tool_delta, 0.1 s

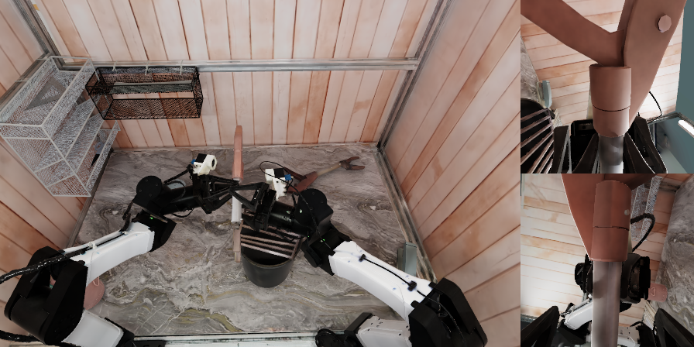R -63 568 387, -94 -6 34, -1 99 15, 93. L -69 562 422, 98 -16 15, -14 -98 -15, 21. Camera 884, -1 77 64, 100 1 0

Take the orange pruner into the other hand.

R498502500499499500500 L500500500500500500479
